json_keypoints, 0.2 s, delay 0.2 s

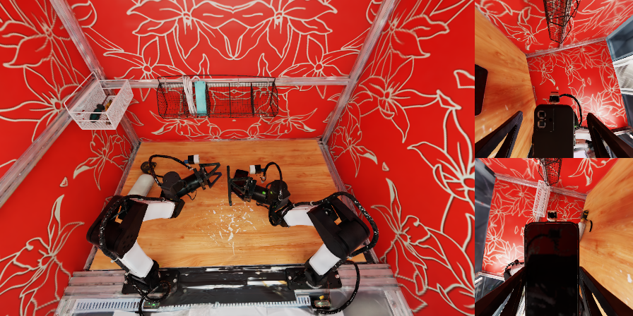R 293 -5 208, 36 93 8, 23 -1 -97, 74. L 353 55 224, 47 -88 11, -25 -1 97, 92. Camera -131 -14 866, 65 -1 -76, -2 -100 0
{"right": {"points": [250.7, -116.5, 198.9, 282.3, -4.3, 254.0, 304.4, -5.1, 162.3]}, "left": {"points": [297.7, 160.9, 210.6, 339.4, 55.0, 278.3, 367.6, 56.0, 170.0]}}

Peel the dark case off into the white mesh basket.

{"right": {"points": [250.3, -117.7, 201.4, 286.4, -5.9, 237.5, 299.2, -6.0, 186.3]}, "left": {"points": [296.9, 161.5, 211.9, 338.4, 55.9, 280.4, 367.3, 56.7, 171.6]}}
